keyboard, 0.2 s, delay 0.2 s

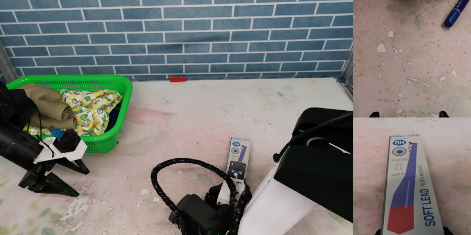R 108 559 361, 29 38 88, 95 0 -31, 49. L -216 468 332, 69 71 -11, -16 0 -99, 51. Camera 571, -2 67 74, 100 4 0

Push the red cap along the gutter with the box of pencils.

R> a7 r20 w9 i2 q1 x17
